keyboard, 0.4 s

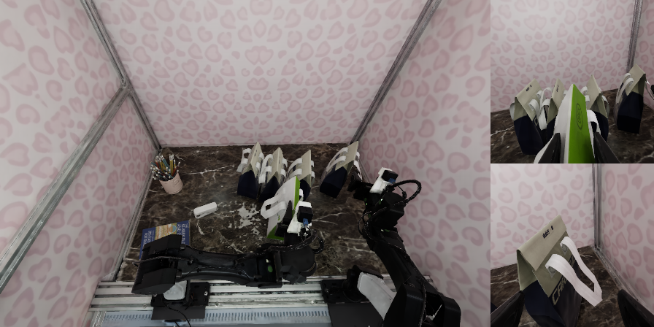R 456 640 451, 17 8 98, 97 14 -18, 89. L 144 552 286, 18 1 98, 98 6 -18, 31. Camera 877, -1 77 63, 100 1 0

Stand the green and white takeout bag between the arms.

L> d45 f10 s6 e5 x31
